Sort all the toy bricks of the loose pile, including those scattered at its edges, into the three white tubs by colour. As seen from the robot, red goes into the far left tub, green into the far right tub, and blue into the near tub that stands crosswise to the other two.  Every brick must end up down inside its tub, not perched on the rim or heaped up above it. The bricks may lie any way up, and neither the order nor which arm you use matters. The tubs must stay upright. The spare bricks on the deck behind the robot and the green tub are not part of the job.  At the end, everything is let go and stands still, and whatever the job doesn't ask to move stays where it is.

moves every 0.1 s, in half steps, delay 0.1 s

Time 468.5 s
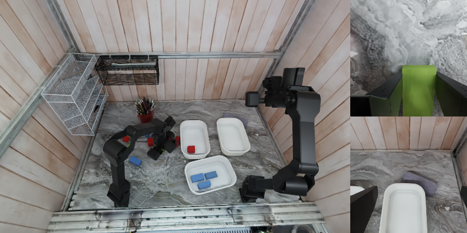C551 R591626379498568573600501502086 L479718364501600500446501416026

L500500500500500500475
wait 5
L502472499
L502442499
L525400503506492495490
L552378506513484490490
L592388508516480485490
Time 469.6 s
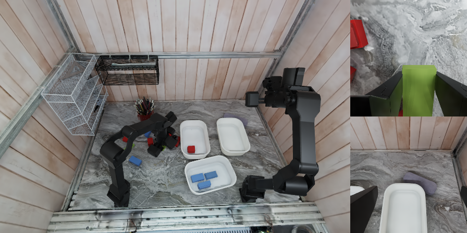C551 R591626379498568573600501502086 L482704364502600502449503414026

L616414510515478483490
L637444511515474476490
L644464514514468472490
L648480513510462467490
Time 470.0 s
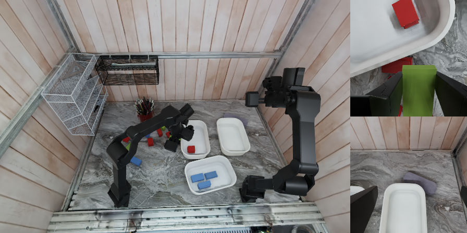C551 R591626379498568573600501502086 L506689366514598514465518408026

L649482514507458462490
L650486512502456460490
L648484513500454457490
L650484512494456456490
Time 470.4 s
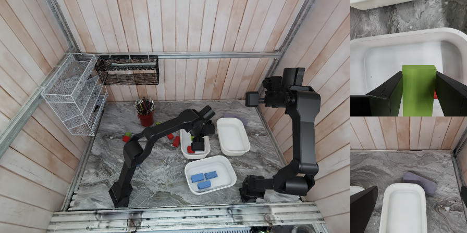C551 R591626379498568573600501502086 L536687368532592524499526403026

L651484513490458454490
L647482514491462449490
L642482512494468446490
L614510508493474458490
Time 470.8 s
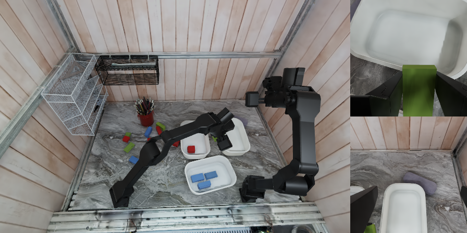C551 R591626379498568573600501502086 L565685371551580532534515407026

L586534507490480470490
L549576505487484487490
L526602505486486498490
L510586503491492502490
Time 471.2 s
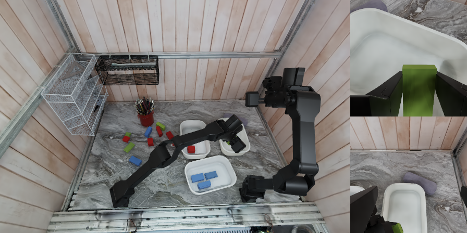C551 R591626379498568573600501502086 L580696371559573534548502412026

L504554502
L503518500500500497515
L503504500500500500515
L500502500500500500514
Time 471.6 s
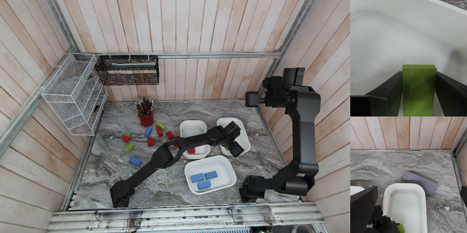C551 R591626379498568573600501502086 L580707372558574534550500414034

L500494500
hold
hold
hold
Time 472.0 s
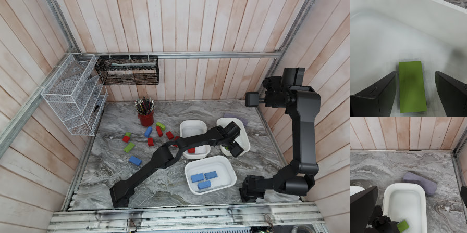C551 R591626379498568573600501502086 L580707372558574534550500414039

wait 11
L484482492
L467464483
L428448475495494504500
L397442473490490507500
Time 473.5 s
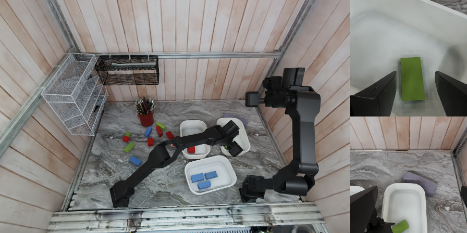C551 R591626379498568573600501502086 L575701369558574534550500414039

L373458481484482509507
L363476491481476512507
L359500499481470515500
L356510506479466516500
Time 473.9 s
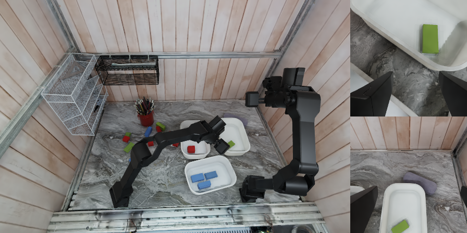C551 R591626379498568573600501502086 L550693367548581533562495422047

L359518509478462514500
L360522511478460514500
L358524515478456514500
L358524515477454515500
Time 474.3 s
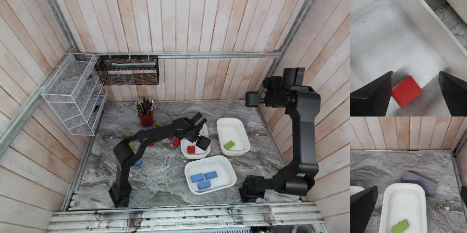C551 R591626379498568573600501502086 L522696369531590531581492442046

L357524513477450513500
L357522513478448511500
L358522512478446511500
L361522513480446510500
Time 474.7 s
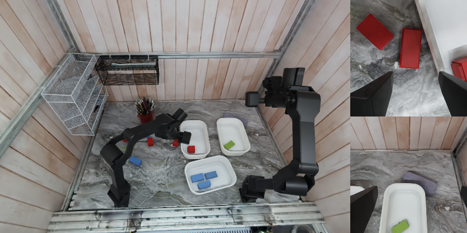C551 R591626379498568573600501502086 L493699371513596524596494474046

L363520514483444508500
L361520513485444507500
L393516508489458506500
L424512505492470503500
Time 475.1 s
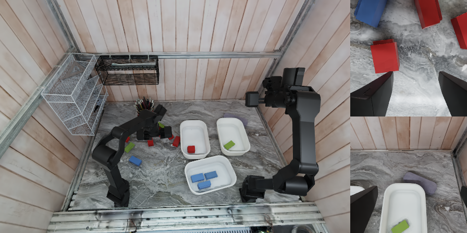C551 R591626379498568573600501502086 L466703374500599515599498512046

L466506501496486501500
L487504500
hold
hold
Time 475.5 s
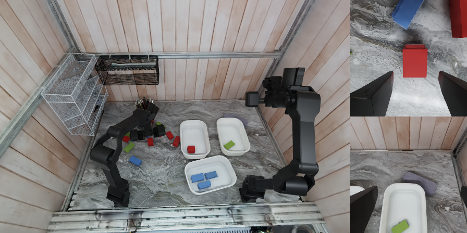C551 R591626379498568573600501502086 L459704374497599513598500522046

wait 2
L498516501
L501532504
L499550506
L500556510
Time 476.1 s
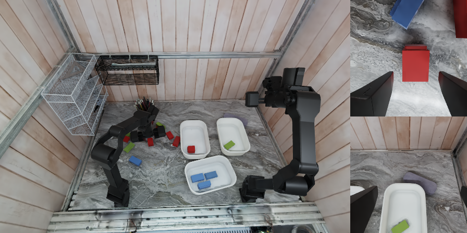C551 R591626379498568573600501502086 L459708374497599513598500522046

L498544507
L498528504
L500512503501500502460
L501508502501500502460
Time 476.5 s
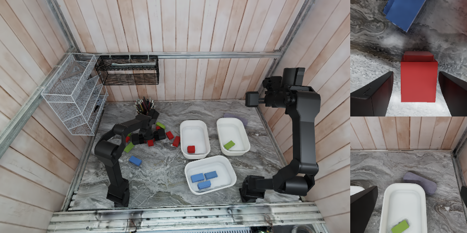C551 R591626379498568573600501502086 L459716376497599513598500522039

L500502500500500500469
L499502498500502500474
L500502500498502501474
L499502498498500501474
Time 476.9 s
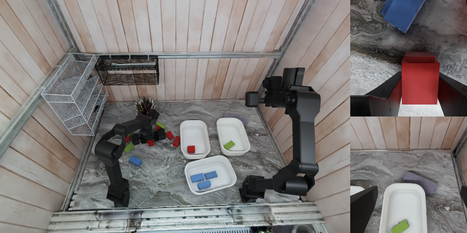C551 R591626379498568573600501502086 L459716376497599514598500521027

hold
hold
hold
hold
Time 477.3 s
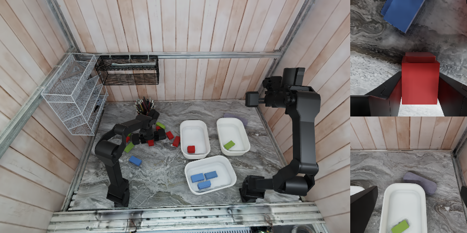C551 R591626379498568573600501502086 L459716376497599513598500521027

L509482498500502500490
L518462497500506500490
L558444501500514500490
L596436504502520499490
L620436509502520499490
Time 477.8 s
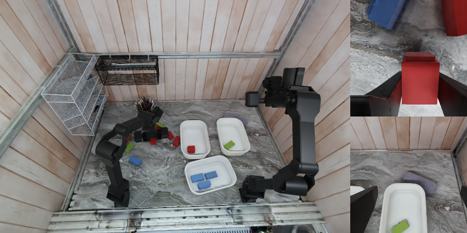C551 R591626379498568573600501502086 L467709375497599513599501514027

L620442509502516499490
L623446509502512499490
L623446509502510499490
L627460511499508498490
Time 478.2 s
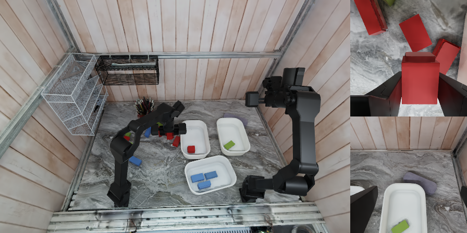C551 R591626379498568573600501502086 L491698377499599513600501504027

L629474515502506499490
L614518521
L598550523
L560580522
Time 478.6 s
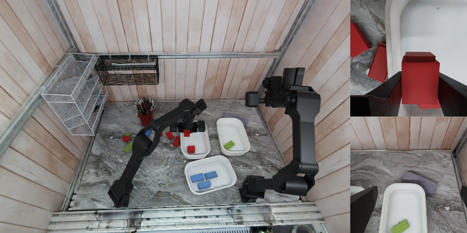C551 R591626379498568573600501502086 L515698380499599513600501500027

L533586520500498497490
L514564515
L504540509
L504514505502498499515
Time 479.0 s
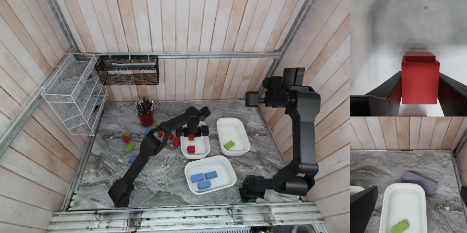C551 R591626379498568573600501502086 L521713383499599513600501501027

L501506502500498500515
L501498502500500500514
L501496502
L503496500
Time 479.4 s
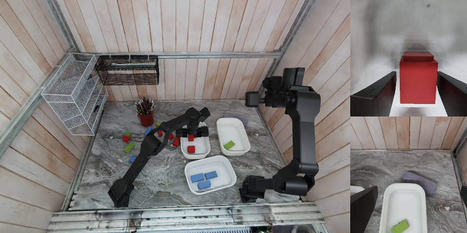C551 R591626379498568573600501502086 L521715383499599513600501502040

hold
L501496502
L501496502
hold
hold
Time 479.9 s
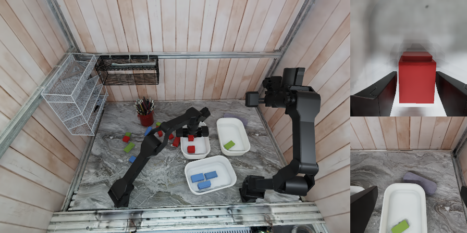C551 R591626379498568573600501502086 L521715384499599513600501502039

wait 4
L498476497
L497450492
L477418493499492498500
L457400493493482498500
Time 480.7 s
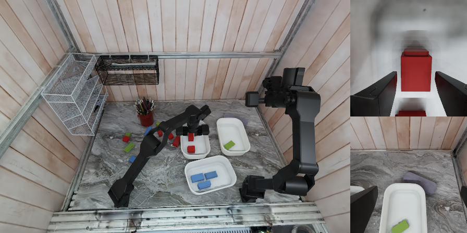C551 R591626379498568573600501502086 L520708383499599513600501502039

L419430506489466496506
L391468518486454495506
L375514525485448497500
L378530528488446497500
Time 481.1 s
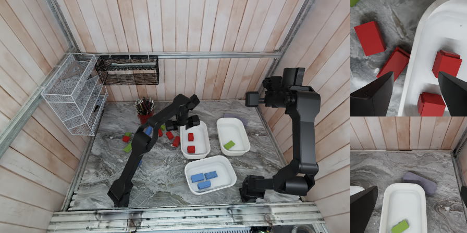C551 R591626379498568573600501502086 L503697384499600505596500527046

L418542517490462497500
L454544510493478498500
L487526503497494500500
L497510500
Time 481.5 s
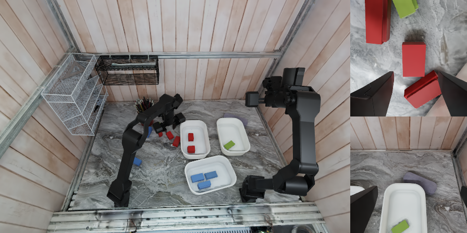C551 R591626379498568573600501502086 L488704388500600499588501548046

hold
hold
hold
hold
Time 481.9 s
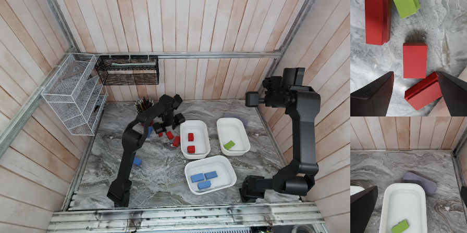C551 R591626379498568573600501502086 L488704387499600499588501548046

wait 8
L501530502
L501560502
L500564500
L500552500
L501528502502498499460
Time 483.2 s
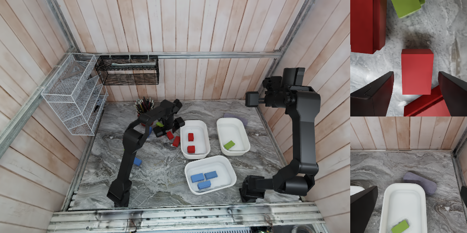C551 R591626379498568573600501502086 L488714387500600499588501548046

L500512500500498500460
L500502500500500500470
L500500500500500500474
L502500499500500500474
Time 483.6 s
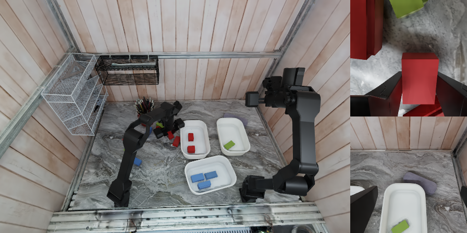C551 R591626379498568573600501502086 L488716387500600500587500549027

L500500500500500500474
L502476499
L503454498
L521416491502508499490
L539394482503516498490
L569396468505526496490
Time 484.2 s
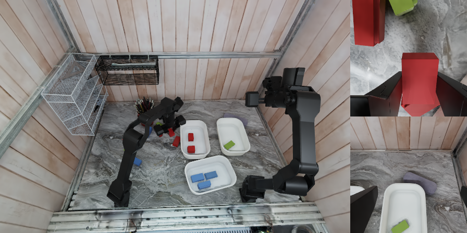C551 R591626379498568573600501502086 L491705387500600500589500546027

L587410462505532496490
L603432457511534492490
L609442455519536485490
L609482462519534485490
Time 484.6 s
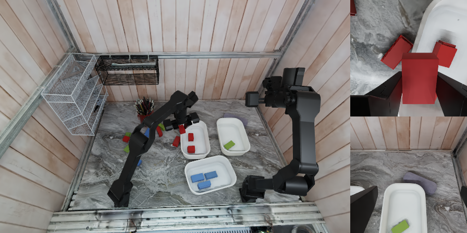C551 R591626379498568573600501502086 L508689379505600505596494526027

L607514466513532490490
L584566479503526500490
L564602489498520507490
L536608501494510509490
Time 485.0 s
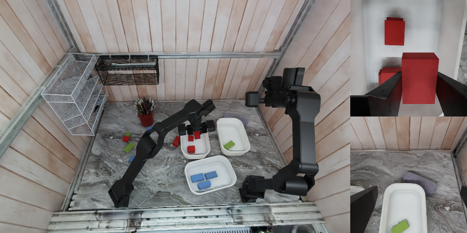C551 R591626379498568573600501502086 L528695373511599510599488505027

L521598501493504508490
L510566503
L505544504
L504520502500502500515
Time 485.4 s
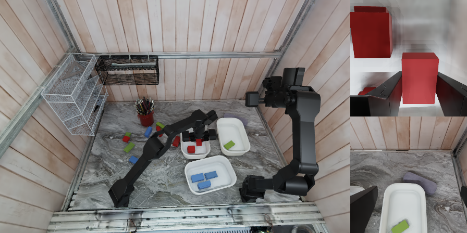C551 R591626379498568573600501502086 L531713374507600506600493502027

L503508500500502500515
L500502500500500500514
hold
hold
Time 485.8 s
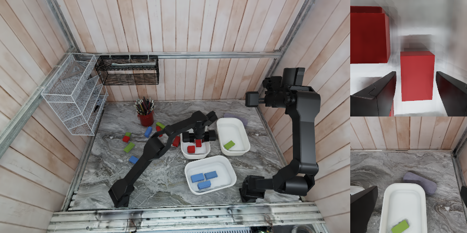C551 R591626379498568573600501502086 L531714374507600506600493501040

hold
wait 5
L495476496
L492450493
L459426483500494500500
